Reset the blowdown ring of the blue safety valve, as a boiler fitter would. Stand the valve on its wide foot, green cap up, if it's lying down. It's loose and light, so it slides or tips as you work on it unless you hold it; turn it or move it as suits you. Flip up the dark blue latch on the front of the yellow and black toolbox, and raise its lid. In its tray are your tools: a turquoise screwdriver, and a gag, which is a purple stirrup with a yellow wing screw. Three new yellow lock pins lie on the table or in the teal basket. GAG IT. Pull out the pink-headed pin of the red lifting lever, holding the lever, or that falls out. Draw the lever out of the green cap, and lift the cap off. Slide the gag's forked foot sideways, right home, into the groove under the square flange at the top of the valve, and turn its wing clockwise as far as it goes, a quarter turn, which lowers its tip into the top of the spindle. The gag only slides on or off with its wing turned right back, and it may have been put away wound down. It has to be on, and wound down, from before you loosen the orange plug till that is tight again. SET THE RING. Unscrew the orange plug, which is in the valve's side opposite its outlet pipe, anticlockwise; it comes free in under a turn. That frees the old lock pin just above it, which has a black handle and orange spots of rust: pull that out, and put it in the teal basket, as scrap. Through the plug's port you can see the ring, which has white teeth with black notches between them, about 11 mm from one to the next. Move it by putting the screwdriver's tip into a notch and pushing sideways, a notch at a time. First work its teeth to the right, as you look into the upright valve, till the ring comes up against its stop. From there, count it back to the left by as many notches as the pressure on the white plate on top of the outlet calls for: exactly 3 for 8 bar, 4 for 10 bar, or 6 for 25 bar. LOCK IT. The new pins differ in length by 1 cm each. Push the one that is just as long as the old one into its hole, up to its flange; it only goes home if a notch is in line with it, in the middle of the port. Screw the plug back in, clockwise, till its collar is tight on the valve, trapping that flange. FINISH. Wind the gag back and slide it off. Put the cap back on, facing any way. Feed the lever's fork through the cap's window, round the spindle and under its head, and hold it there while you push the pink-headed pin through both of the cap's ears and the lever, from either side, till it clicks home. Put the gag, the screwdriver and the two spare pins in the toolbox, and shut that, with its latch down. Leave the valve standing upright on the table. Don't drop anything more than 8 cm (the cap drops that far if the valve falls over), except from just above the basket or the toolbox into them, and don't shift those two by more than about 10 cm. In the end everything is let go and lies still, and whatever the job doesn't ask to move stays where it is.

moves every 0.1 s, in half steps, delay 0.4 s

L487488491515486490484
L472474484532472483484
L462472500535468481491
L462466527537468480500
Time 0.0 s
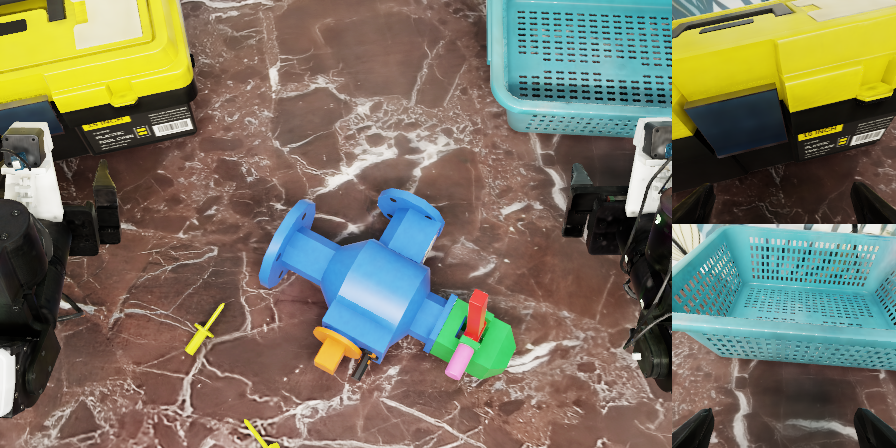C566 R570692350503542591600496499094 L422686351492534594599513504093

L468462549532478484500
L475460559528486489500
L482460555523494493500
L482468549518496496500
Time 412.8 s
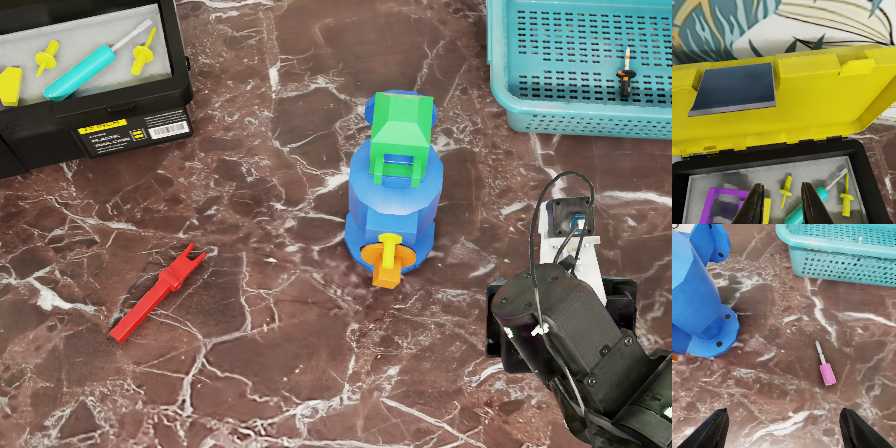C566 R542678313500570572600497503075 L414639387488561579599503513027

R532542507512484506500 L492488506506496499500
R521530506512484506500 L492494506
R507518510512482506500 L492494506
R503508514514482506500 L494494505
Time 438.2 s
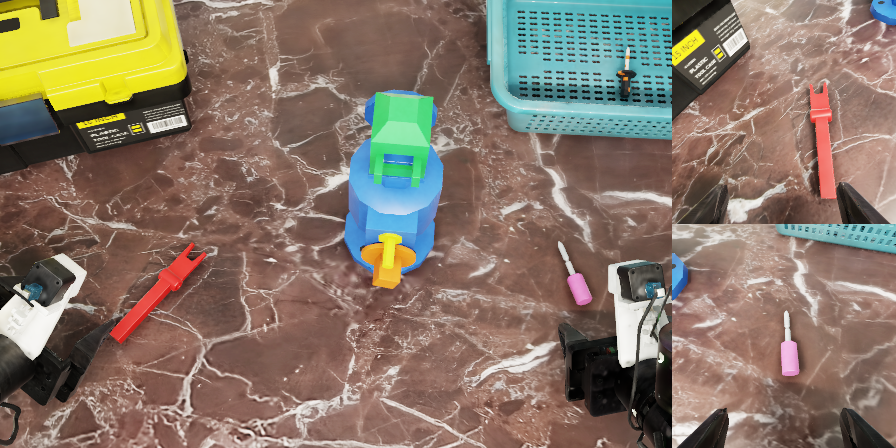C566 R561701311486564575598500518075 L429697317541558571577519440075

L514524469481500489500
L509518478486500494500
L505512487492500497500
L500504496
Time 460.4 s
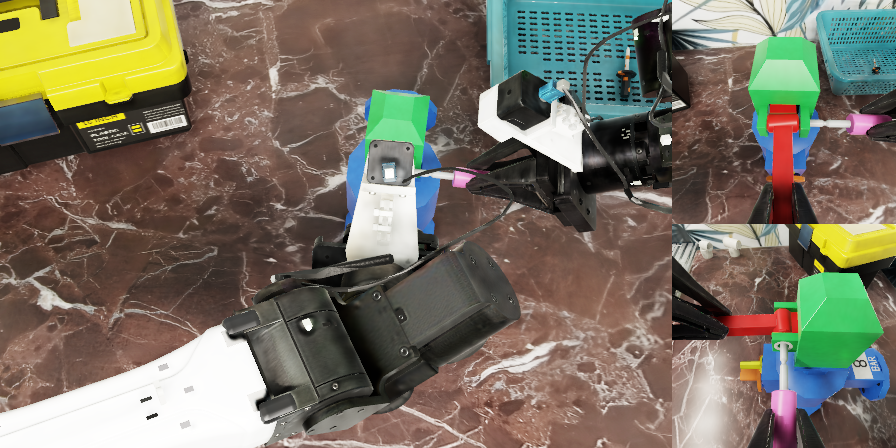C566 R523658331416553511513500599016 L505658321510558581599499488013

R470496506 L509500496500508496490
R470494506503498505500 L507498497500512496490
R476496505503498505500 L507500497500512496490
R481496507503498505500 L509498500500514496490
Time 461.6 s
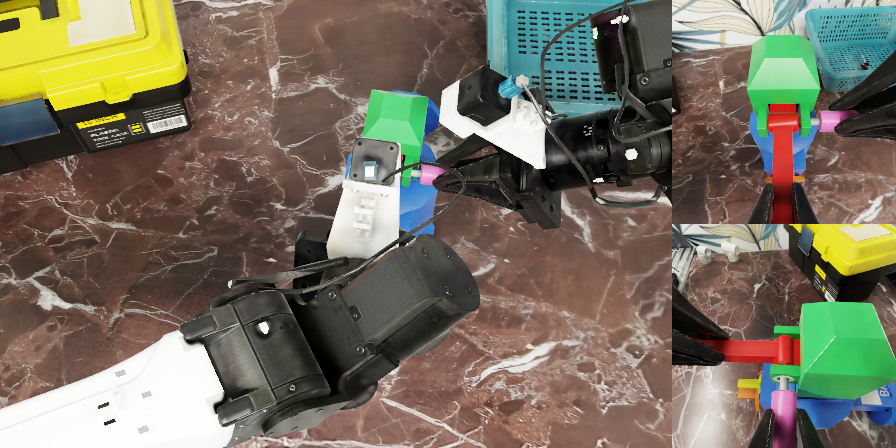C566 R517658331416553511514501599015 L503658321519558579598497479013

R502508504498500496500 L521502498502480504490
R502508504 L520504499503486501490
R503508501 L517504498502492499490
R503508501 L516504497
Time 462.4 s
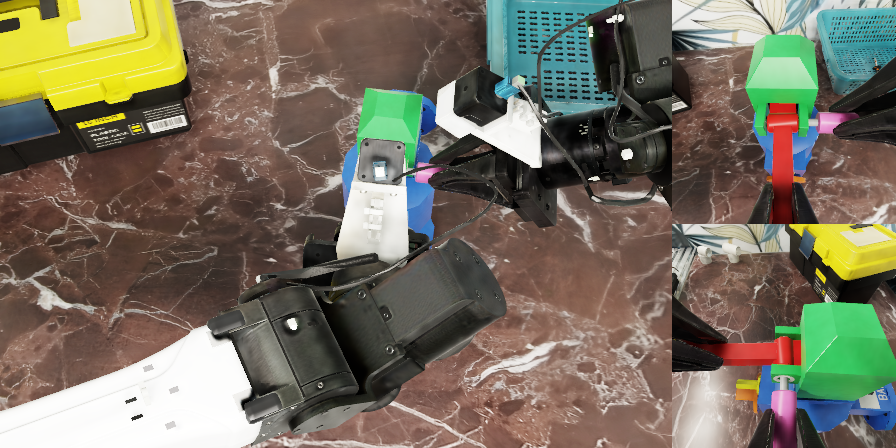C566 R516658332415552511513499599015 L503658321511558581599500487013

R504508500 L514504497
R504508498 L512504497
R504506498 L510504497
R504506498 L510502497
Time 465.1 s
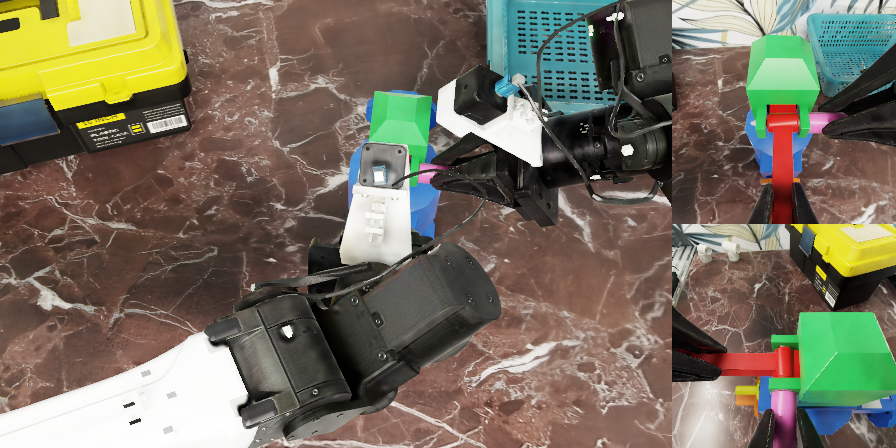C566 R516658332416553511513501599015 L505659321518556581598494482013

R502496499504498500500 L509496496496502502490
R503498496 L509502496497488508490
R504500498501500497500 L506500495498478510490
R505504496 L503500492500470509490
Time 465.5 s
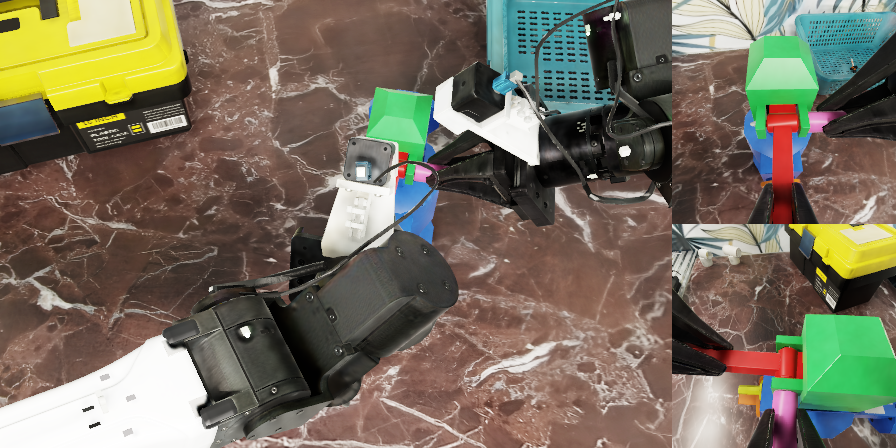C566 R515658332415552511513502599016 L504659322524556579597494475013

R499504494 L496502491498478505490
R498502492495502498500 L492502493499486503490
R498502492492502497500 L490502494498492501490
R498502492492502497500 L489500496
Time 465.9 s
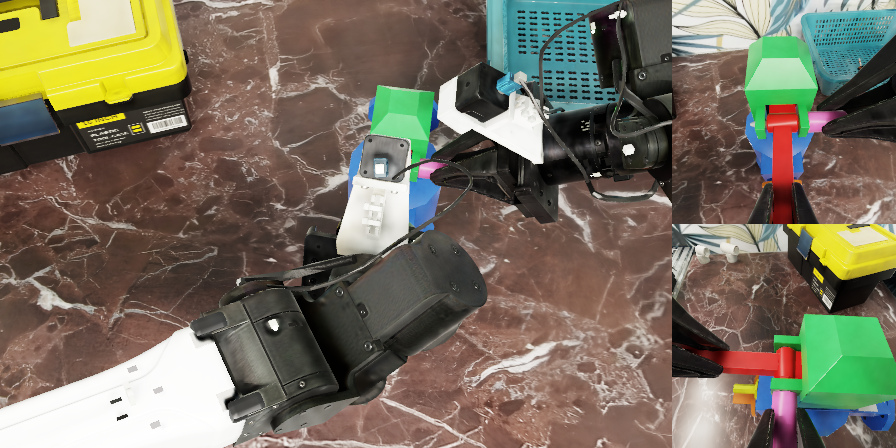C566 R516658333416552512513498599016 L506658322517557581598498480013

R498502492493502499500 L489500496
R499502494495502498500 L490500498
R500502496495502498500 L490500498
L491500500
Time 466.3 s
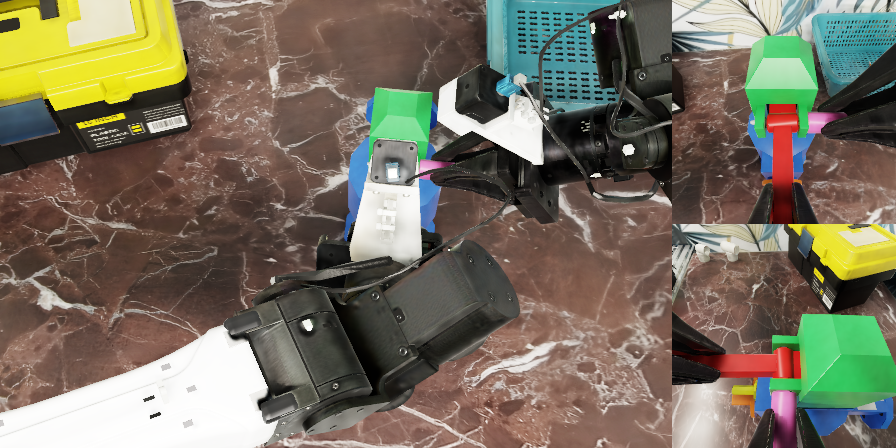C566 R516658333416553512512498599015 L506658321512557581599498486013

L494500501
L495500503
L495500503
L495500503
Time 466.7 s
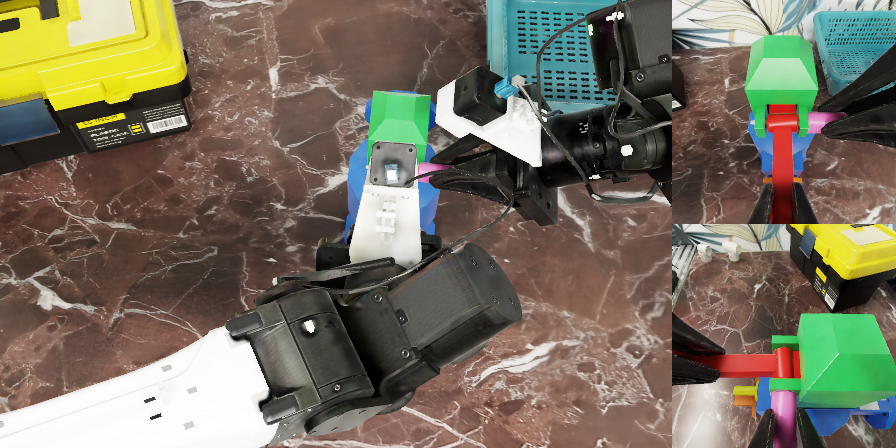C566 R516658332416553511512499599015 L506658321511557581599498487013

L495500503
L495500503
L495500503
L495500503
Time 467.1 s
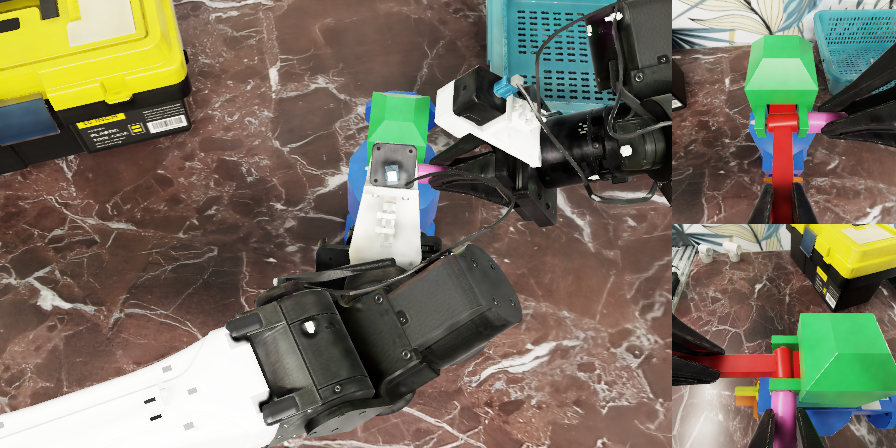C566 R516658332416553511512500599015 L506658321511558581599499487013

L495500503
L495500503
L495500503
L496500502
L496500502
L496500502
L496500502
L496500502
L496500502
R500500500500502500521 L498502501501500502527
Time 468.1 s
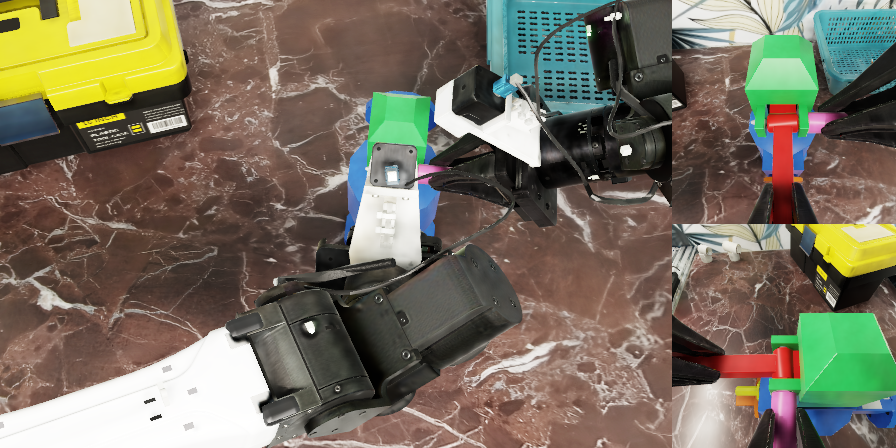C566 R516658332416553511513500599015 L506658320511558581599499487013

R500500500500502500521 L501504502501500502527
R500498500500500500513 L501504502501500502522
R498496496 L501504502
R521480492 L497490479
R544466490 L495476458
R575442486 L488452426
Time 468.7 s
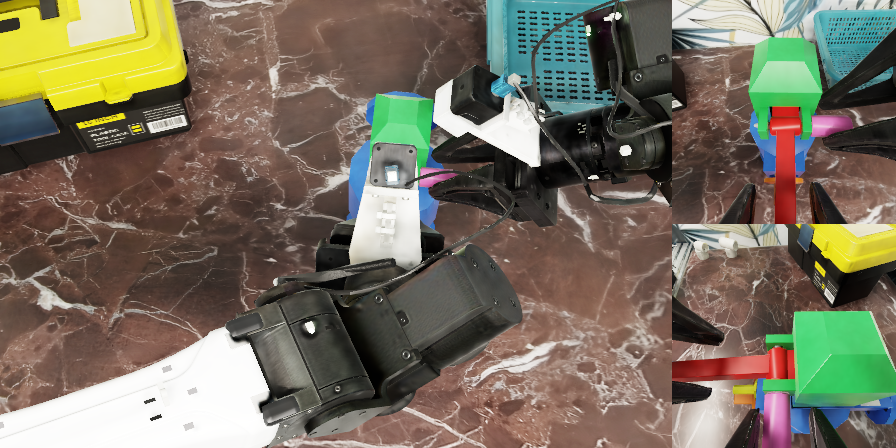C566 R516659332417555512514500599035 L506658321511558581599499487038

R596424482503496505500 L476434405
R567440474501494506500 L466444430
R529470468496490506500 L460464464498492501500
R500496469492490506500 L458488491498490505500
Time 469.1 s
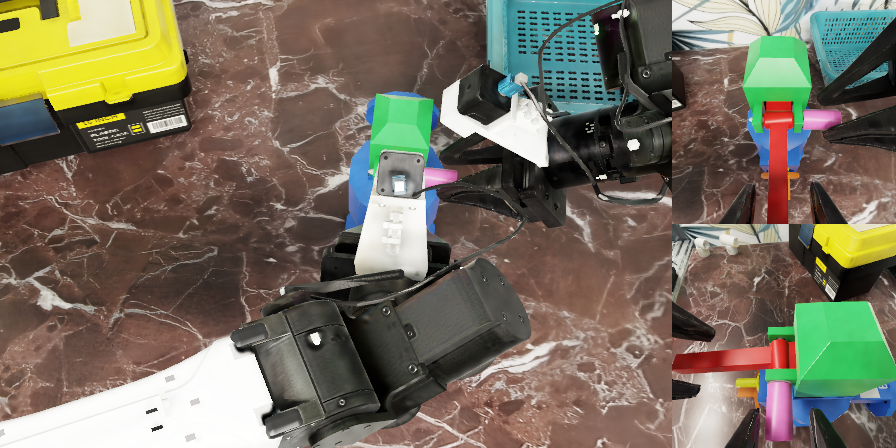C566 R520658332418556512515501599035 L508657317512557581599499486038

R491496478495490507500 L465500501498492505500
R491494486497492508500 L472500502500494504500
R490492489497494508500 L478498504
R492494493499496507500 L481496502
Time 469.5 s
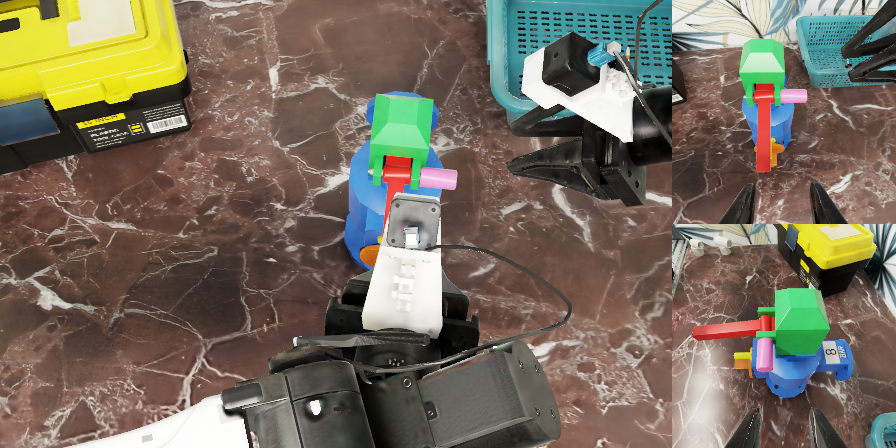C566 R532649332419556515517498599035 L508649306515557581599497483038

R495496498 L486498503
L491500500
L496502500
L497506499
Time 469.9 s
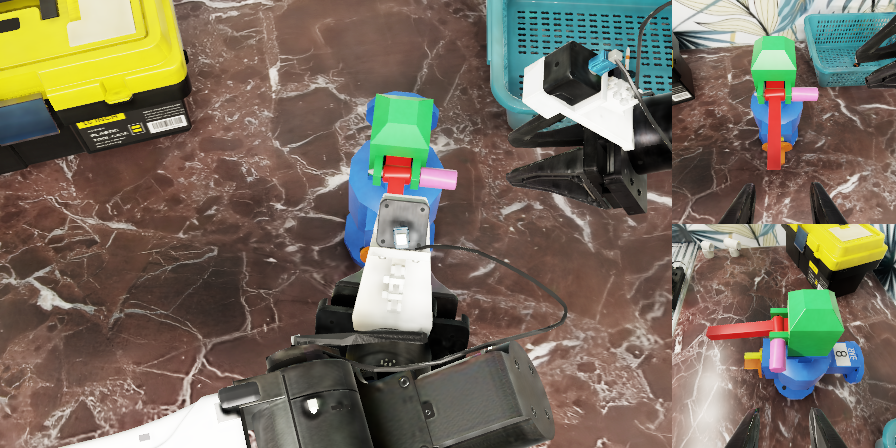C566 R531649330417555512514499599035 L506649306512557581599499486038

L500506500
hold
hold
hold
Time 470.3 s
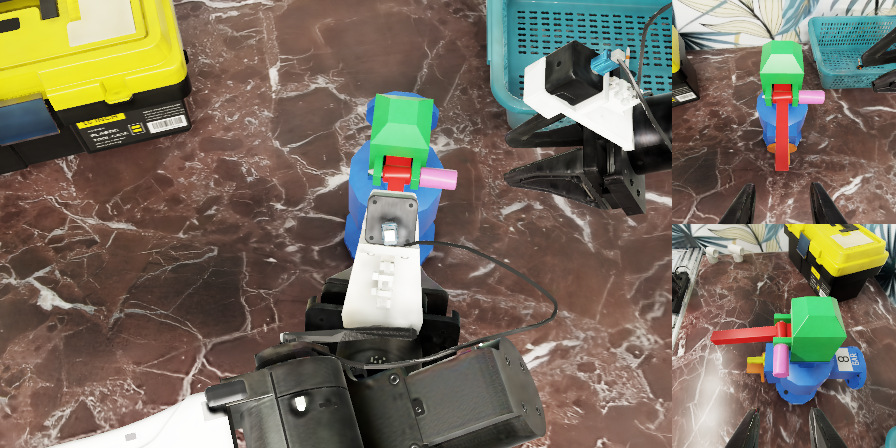C566 R530648330416553511513499599035 L505648306512557582599499487038

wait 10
L475504512502498499537
L448508525504494500537
L424506535507492501520
L448492525507494497500
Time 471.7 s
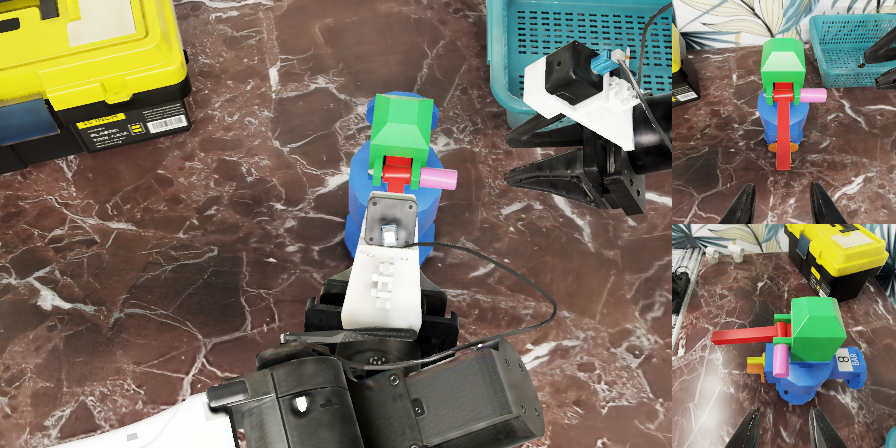C566 R530648330416553511513499599035 L504649306511557581599499487038

L454490524509496496500
L452498530509496496500
L432510535511494499500
L451500528508496498500
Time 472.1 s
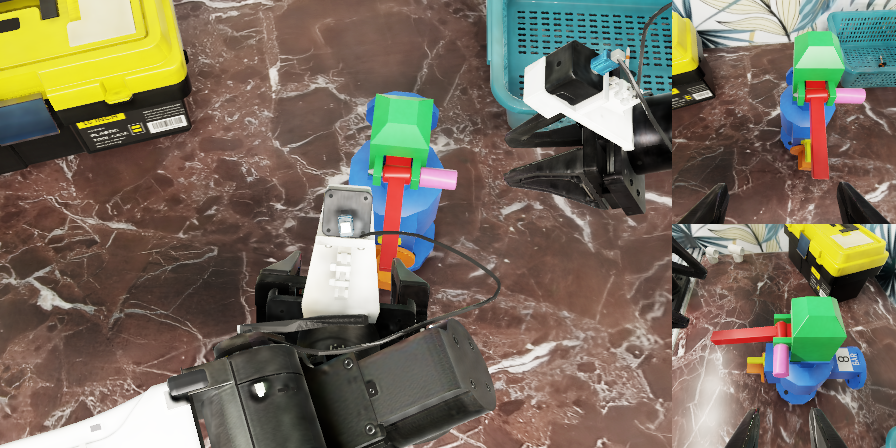C566 R530648330416553511513500599035 L495652310506557582600502491075

L458496527509496496500
L458500532511496495500
L438514537511494499500
L458506527508498498500
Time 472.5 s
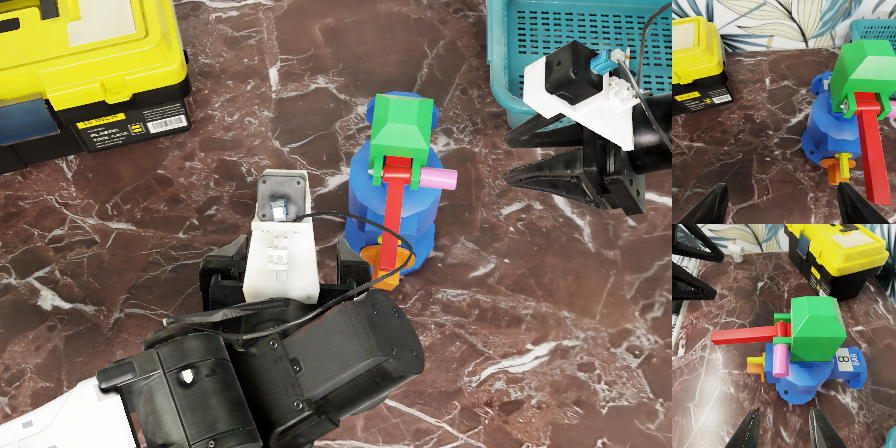C566 R530648330416553511513500599035 L484653314502554584600502496075

L464502526509500496500
L461506530510500493500
L444518536509498496500
L467508527506502495500
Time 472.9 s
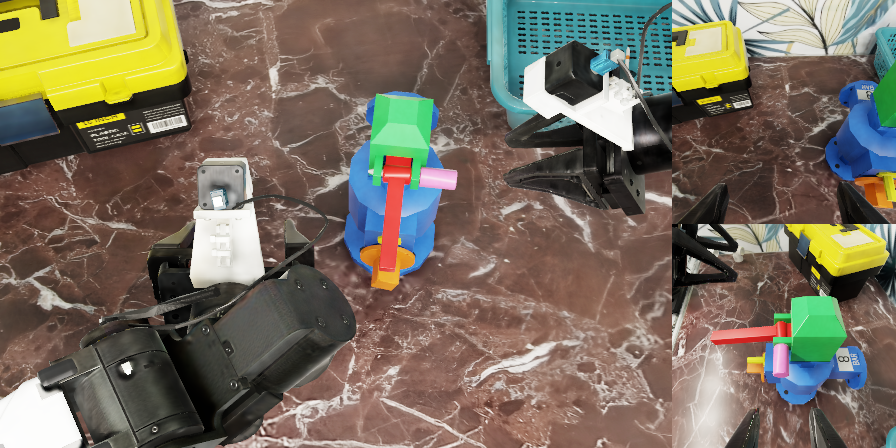C566 R530648330416553511513500599035 L473655319497551586600504502075

L474504528508504494500
L471508532510504493500
L451518537511500495500
L469508528509502496500
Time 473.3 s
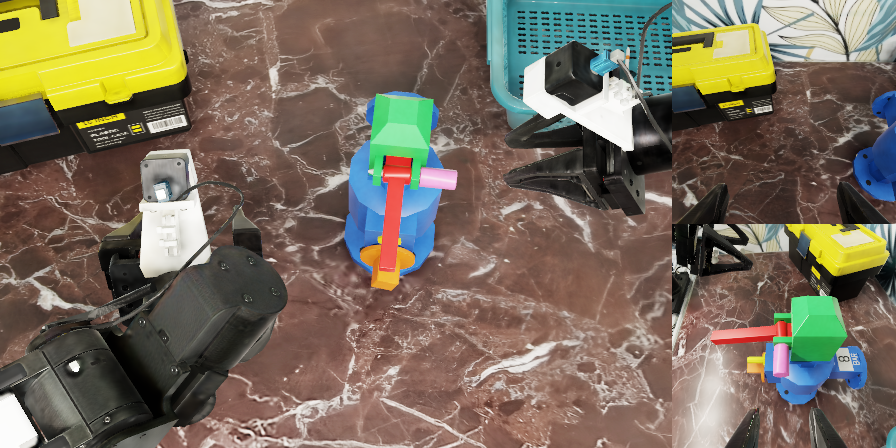C566 R530649330416553511513500599035 L462658323492548588600504507075

L477504531511506495500
L473506535512506492500
L453518541513502494500
L473506531513504494500
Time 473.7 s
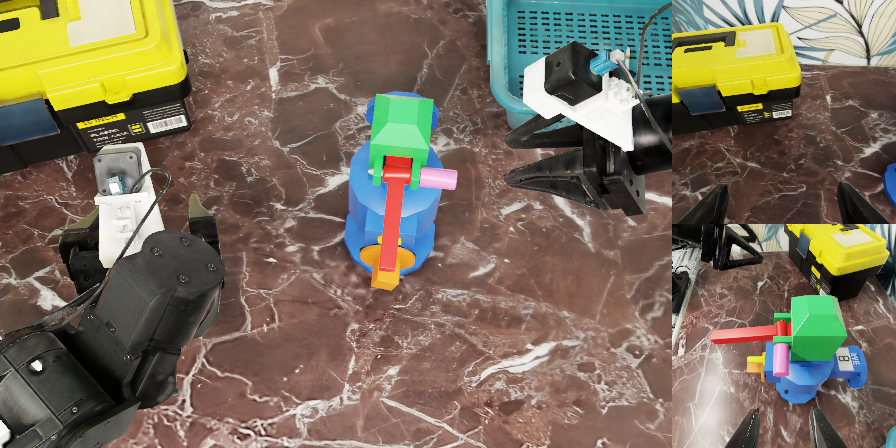C566 R530649330416553511513500599035 L452662328487545588599505512075

L480502532514508493500
L474502537516508492500
L457512543516504492500
L475504535513506494500
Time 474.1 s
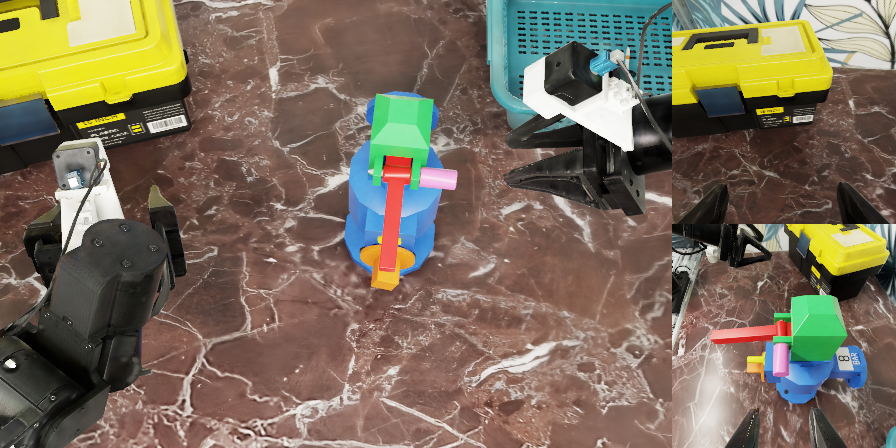C566 R530649330416553511513500599035 L440668332481543588598506518075

L483506537515508495500
L477512540515508495500
L463524542514506497500
L475514536514506497500
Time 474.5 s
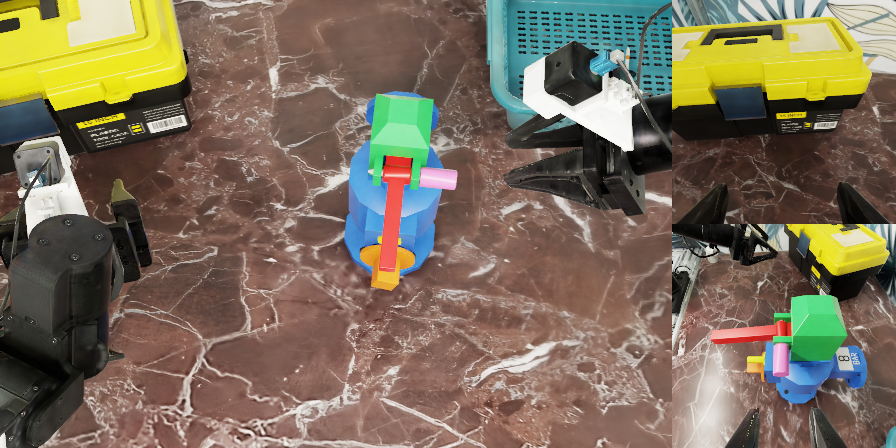C566 R530649330416553511513500599035 L432671335479541589598505521075

L489500537516510497500
L494492534518510496500
L489496532516508497500
L491500527513508496500
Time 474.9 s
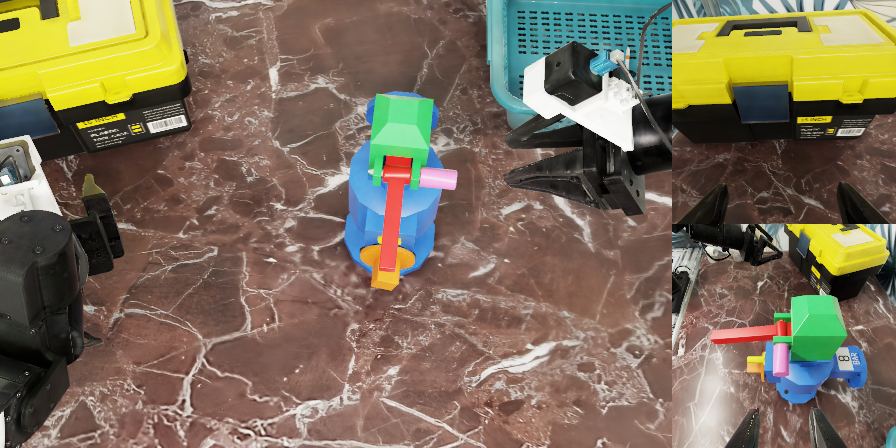C566 R530649330416553511513500599035 L424677339476540589597505524075

L498498523513508496500
L502494521512508497500
L503494521512508497500
L502496519510508497500
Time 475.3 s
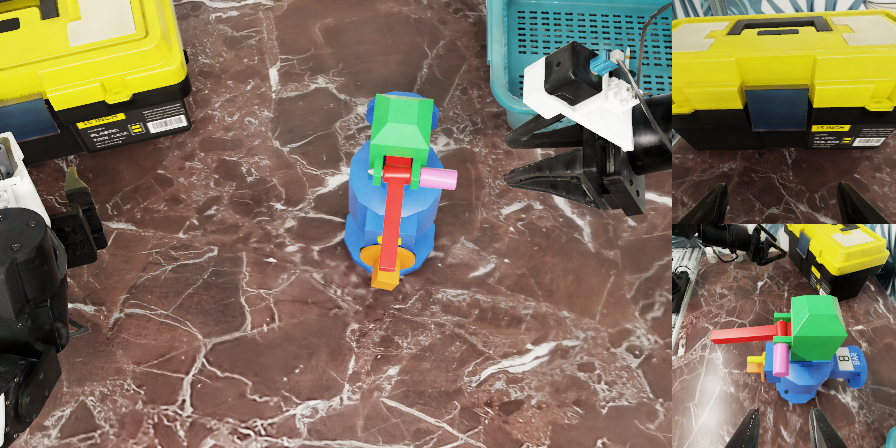C566 R530649330416553511513500599035 L419680343475537590597504526075

L502498517510508497500
L502500517508508498500
L507496514508508498500
L511494513508508498500
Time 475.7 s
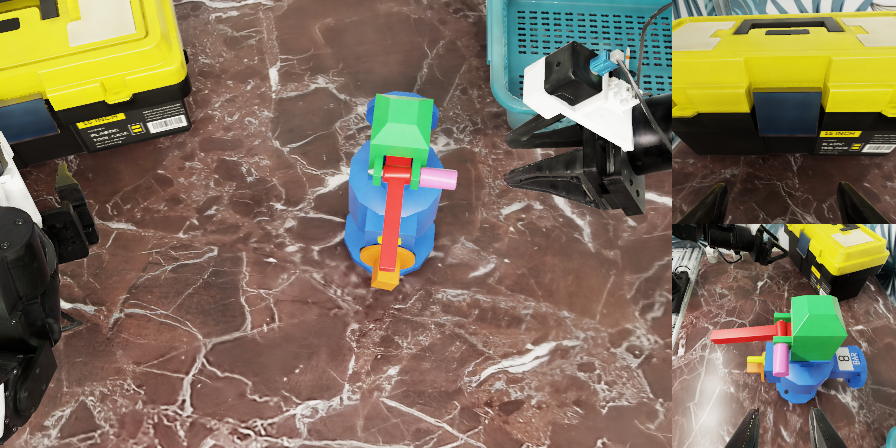C566 R530649330416553511513500599035 L416681344474535590596503527075

L514492511508510498500
L513494509506510499500
L513496509505508497500
L513496509505508497500
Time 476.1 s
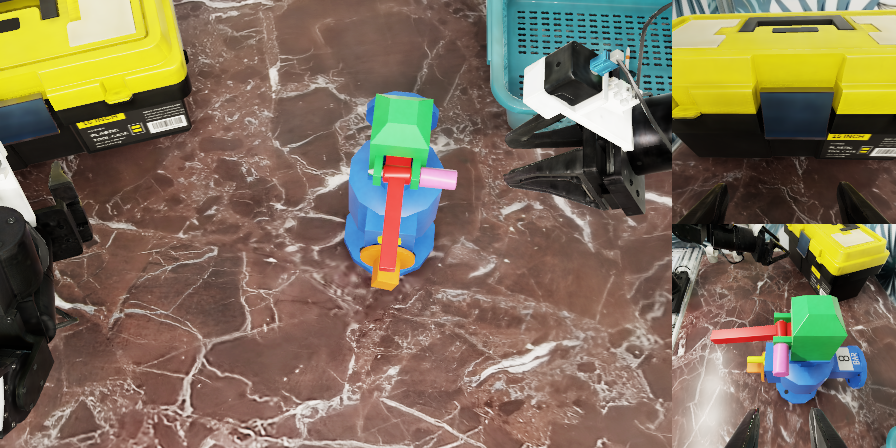C566 R530649330416553511513500599035 L414682345474534590596502527075

L512496507504506498500
L509496505
L505496502
L503498501
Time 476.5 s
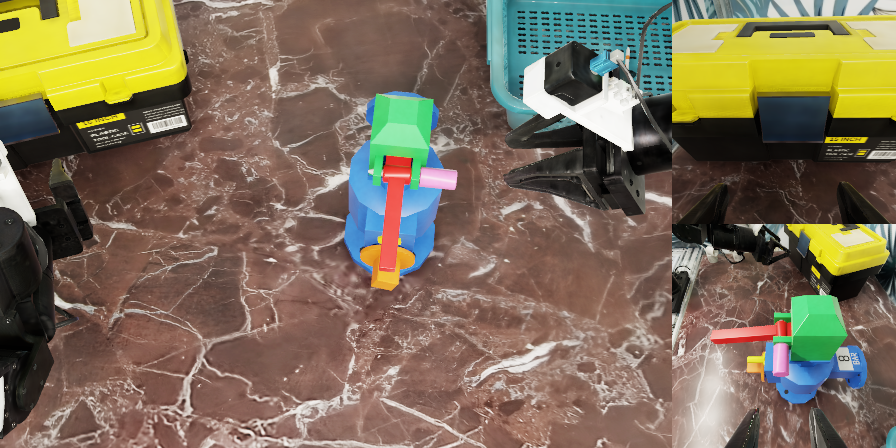C566 R530649330416553511513500599035 L415681346475532591597502526075

hold
hold
hold
L497506521
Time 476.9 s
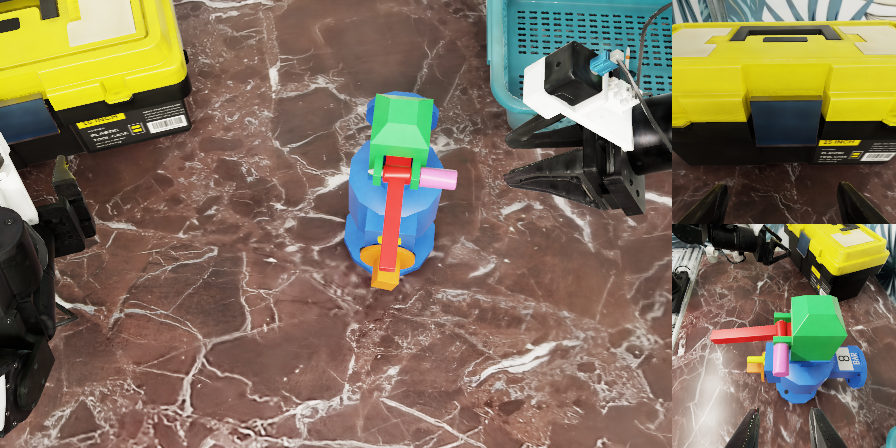C566 R530649330416553511513500599035 L416681347477531592597501524075

L492510539
L491510551
L491492542
L492480539509498500500
L493482537509498500500
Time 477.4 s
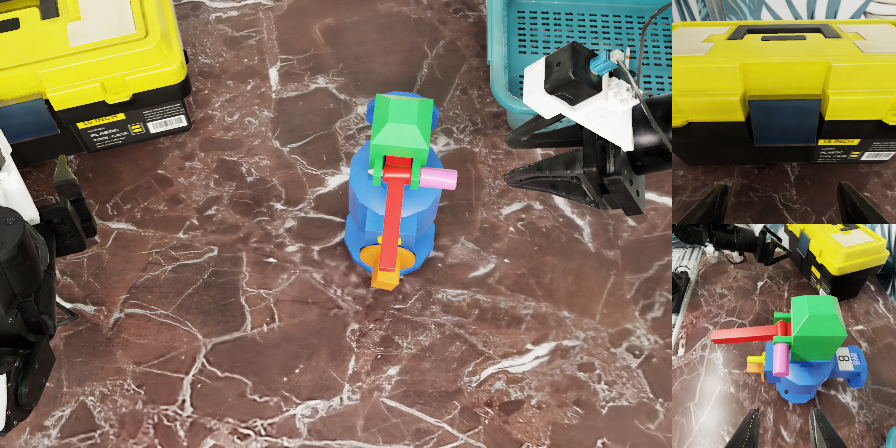C566 R530649330416553511513500599035 L416683348477532592597501523075

L491488537506498499500
L491490531
L491488527
L493486526506500499500
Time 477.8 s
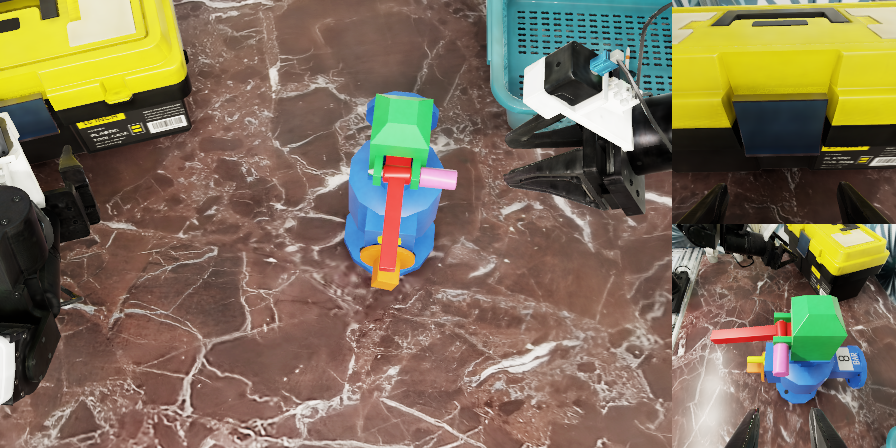C566 R530649330416553511513500599035 L415685353477534591597502523075

L493490526
L493492526
L493490523
L494486519
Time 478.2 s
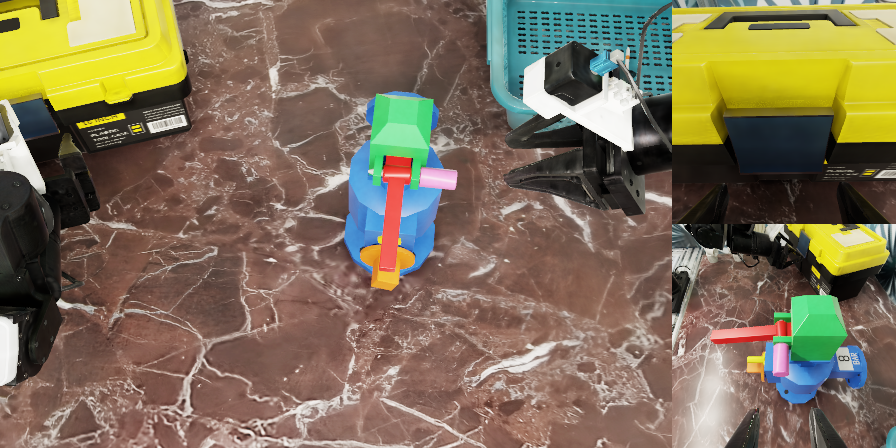C566 R530649330416553511513500599035 L414686356477533591597502524075

L495484513
L494486512
L494486512
L494486512
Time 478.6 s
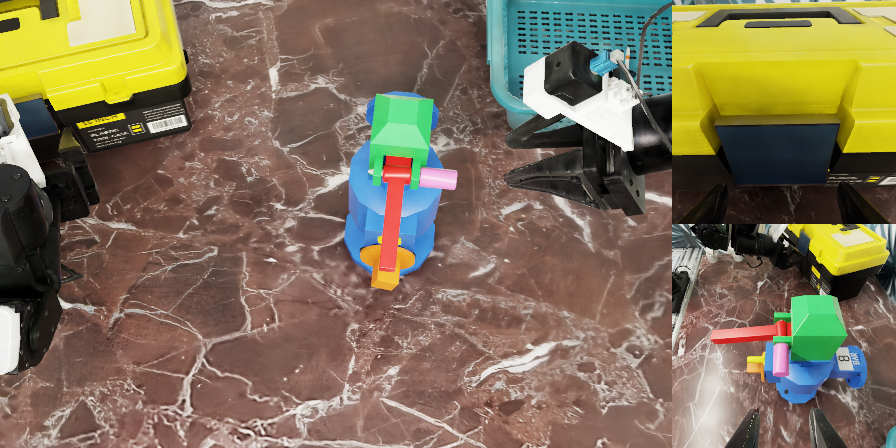C566 R530649330416553511513500599035 L414687359477533592597501523075

L495488509
L498496505
hold
hold
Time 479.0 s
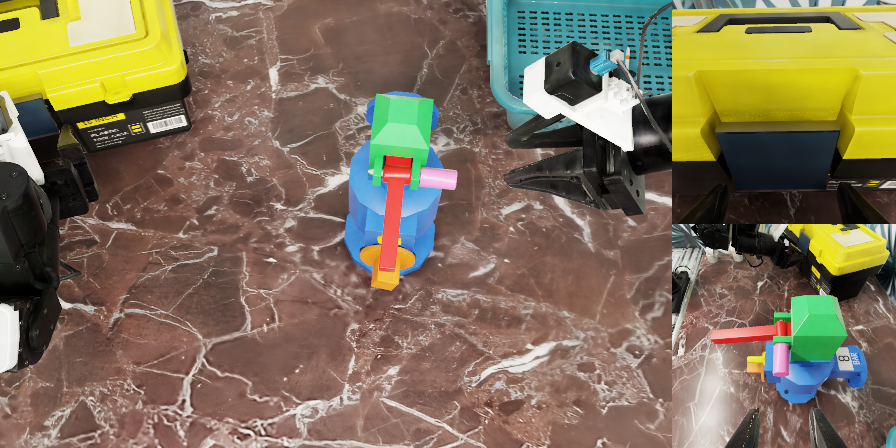C566 R530649330416553511513500599035 L414686359477532592597501524075

hold
L500496500500500500494
L500498500500500500494
L500498500500500500489
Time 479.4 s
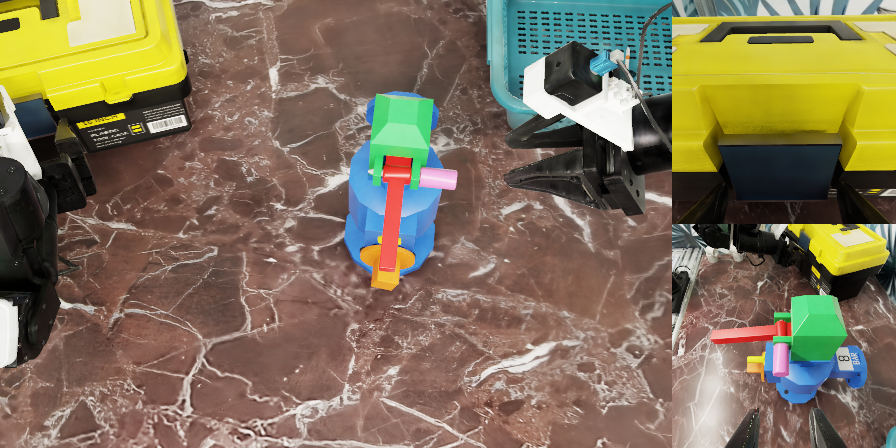C566 R530649330416553511513500599035 L413685360477531592597501524075

L500500500500500500489
L500500500500500500489
L500500500500500500489
L502500499500500500489
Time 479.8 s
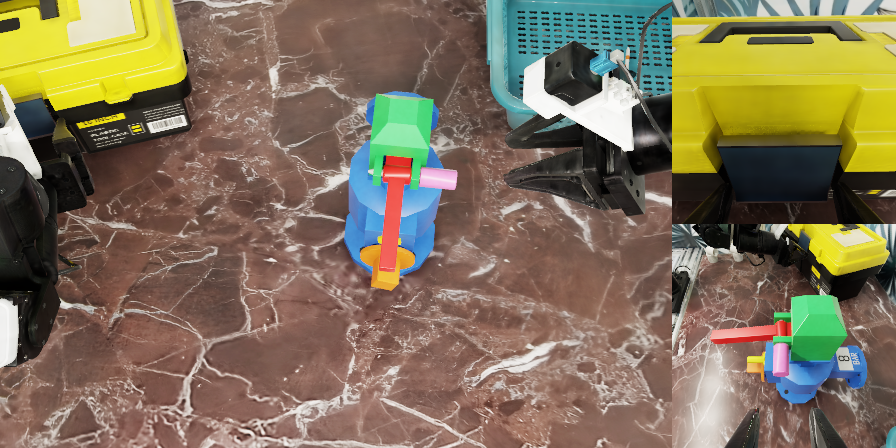C566 R530649330416553511513500599035 L413685360477531592597501524068

L502500499500500500494
L502500499500500500494
L502500499500500500494
L502500499500500500504
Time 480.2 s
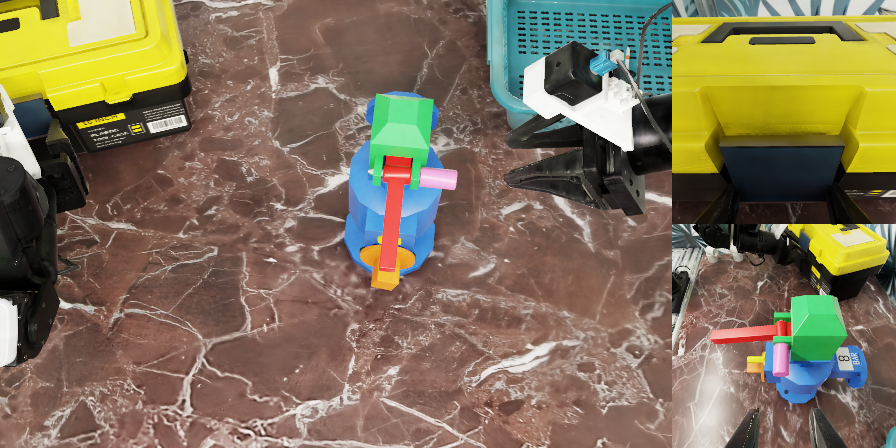C566 R530649330416553511513500599035 L413685360477531592597501524060

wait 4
L498500501505500502500
L499500503510500502500
L498500505518500505500
L499500507522500505500
L497500508525500506500
L498500505526500507500
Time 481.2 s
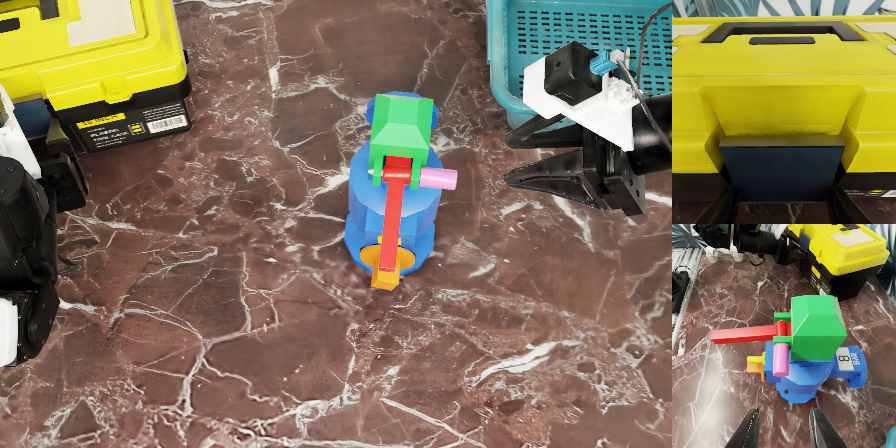C566 R530649330416553511513500599035 L413685361477531592597501524060

L497500504526500507500
L497500504526500507500
L497500499518500505500
L498500496511500504500
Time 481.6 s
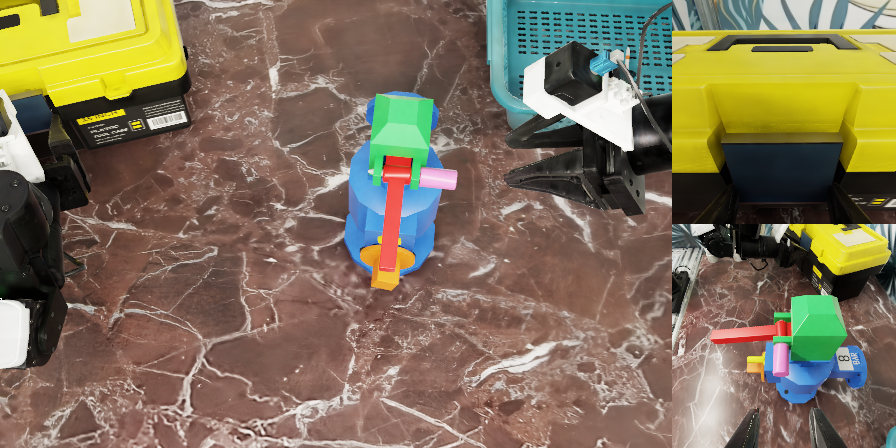C566 R530649330416553511513500599035 L413685362476520595597500524060

L500500496
L500500496
L500500496
L500500496
